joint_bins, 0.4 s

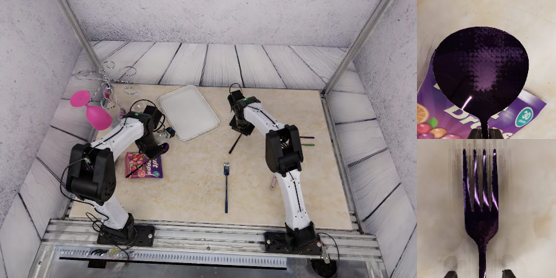R joints 23 140 117 -59 10 50, 476 -134 23, 20 -11 -97, -48 -88 0, 33. L joints -12 100 71 -61 0 31, 299 242 78, -1 1 -100, -69 -73 0, 4. Camera -114 -2 927, 51 2 -86, 5 -100 0

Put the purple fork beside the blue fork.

128 129 129 127 128 128 89 128 128 128 128 128 128 0
